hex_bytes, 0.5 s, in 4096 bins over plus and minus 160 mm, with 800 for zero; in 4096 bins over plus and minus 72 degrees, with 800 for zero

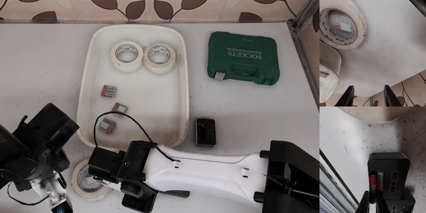R -15 682 110, 2 100 -4, 29 4 96, 8. L -230 585 158, -15 96 23, -85 0 -53, 46. Camera 729, 3 88 47, 100 -4 0

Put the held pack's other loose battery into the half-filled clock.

8717F080280F82E7FFFFF800800800800800800825
